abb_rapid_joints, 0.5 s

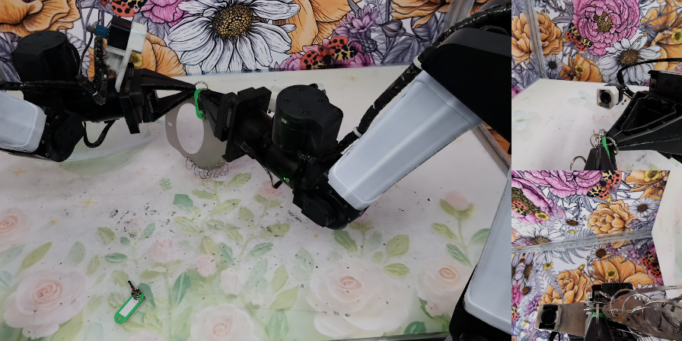R joints 44 100 33 73 5 100, 332 9 204, 76 65 11, -3 20 -98, 2. L joints -16 104 48 57 67 -2, 350 43 205, 13 -99 -1, -99 -13 2, 3. Camera -137 -39 512, 71 -3 -71, -6 -100 -2
T_ROB_R: MoveAbsJ [44.5,100.3,33.1,72.8,4.6,100.4], vmax, fine, tool0;
T_ROB_R: g_MoveTo 1.6;
T_ROB_L: MoveAbsJ [-16.0,104.3,47.7,57.2,67.1,-2.3], vmax, fine, tool0;
T_ROB_L: g_MoveTo 2.5;

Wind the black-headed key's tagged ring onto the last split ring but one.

T_ROB_R: MoveAbsJ [43.1,93.5,34.1,65.6,2.6,101.9], vmax, fine, tool0;
T_ROB_R: g_MoveTo 0.0;
T_ROB_L: MoveAbsJ [-17.6,104.2,47.9,67.0,64.2,-11.6], vmax, fine, tool0;
T_ROB_L: g_MoveTo 0.0;
